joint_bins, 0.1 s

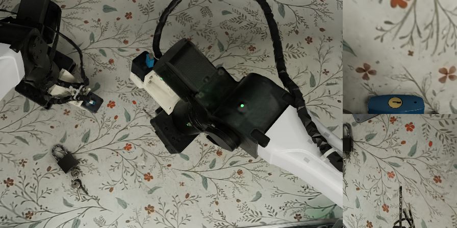R joints 43 97 79 -50 -17 10, 250 -1 138, 4 45 -89, 60 -72 -34, 1. L joints -15 117 83 -56 0 109, 361 205 16, -2 1 -100, -82 56 2, 58. Camera 164 8 760, 16 -4 -99, -9 -100 3

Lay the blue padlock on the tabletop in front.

128 128 128 128 128 128 0 128 128 128 128 128 128 148
